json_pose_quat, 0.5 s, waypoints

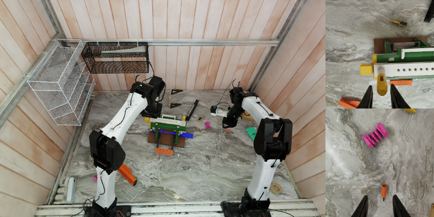R 419 -297 72, 9 11 -99, 89 -46 3, 37. L 392 110 201, 27 -4 -96, -20 -98 -2, 26. Camera -123 71 887, 63 -2 -78, -2 -100 0
{"right": {"position": [0.419, -0.297, 0.072], "rotation": [0.022, -0.853, -0.518, -0.069], "gripper": 0.037}, "left": {"position": [0.392, 0.110, 0.201], "rotation": [0.005, 0.985, -0.102, 0.138], "gripper": 0.026}}

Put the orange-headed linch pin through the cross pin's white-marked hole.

{"right": {"position": [0.411, -0.339, 0.061], "rotation": [-0.003, -0.859, -0.512, 0.001]}, "left": {"position": [0.392, 0.111, 0.201], "rotation": [0.005, 0.985, -0.103, 0.141], "gripper": 0.027}}
